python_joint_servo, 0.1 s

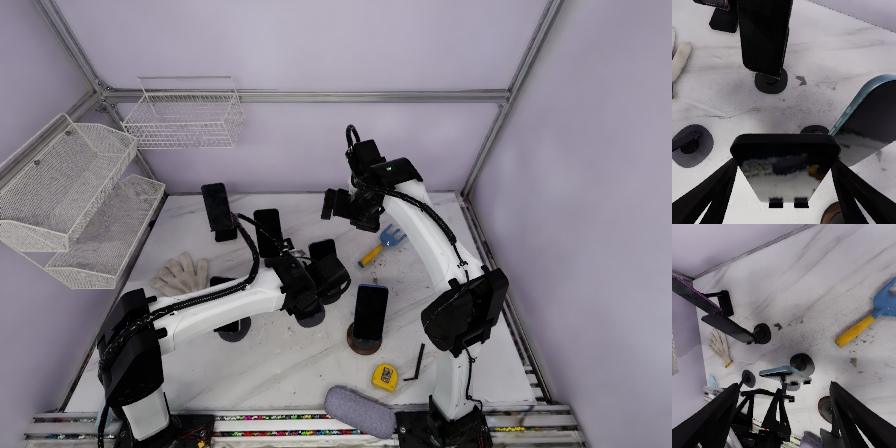R joints 22 113 122 -70 -12 31, 414 -87 240, 33 37 -87, -2 -92 -40, 92. L joints -56 109 88 -58 -37 -74, 301 26 128, 58 19 -79, 36 -93 4, 92. Camera -57 -62 795, 64 -1 -77, -1 -100 1
right.servo_j([0.392, 1.972, 2.121, -1.226, -0.208, 0.544])
right.gripper.move(0.092)
left.servo_j([-0.986, 1.899, 1.535, -1.010, -0.640, -1.298])
left.gripper.move(0.092)

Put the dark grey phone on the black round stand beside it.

left.gripper.move(0.058)
